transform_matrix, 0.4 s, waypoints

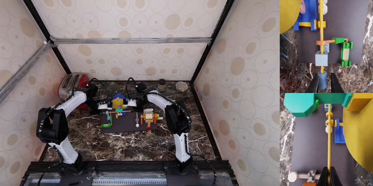R 351 -7 104, -4 55 -83, 100 8 0, 3. L 330 211 108, 2 -25 -97, -100 -7 0, 21. Camera -127 -56 885, 64 -1 -77, -1 -100 0
right matrix: -0.068 0.997 -0.041 0.351 0.829 0.079 0.553 -0.007 0.554 0.004 -0.832 0.104; gripper: 0.003
left matrix: 0.067 -0.998 0.020 0.330 -0.967 -0.070 -0.246 0.211 0.247 -0.002 -0.969 0.108; gripper: 0.021

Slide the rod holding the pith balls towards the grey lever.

right matrix: -0.056 0.998 -0.036 0.350 0.828 0.067 0.556 -0.015 0.557 0.001 -0.830 0.105; gripper: 0.000
left matrix: 0.067 -0.997 0.027 0.333 -0.967 -0.071 -0.243 0.205 0.245 -0.010 -0.970 0.108
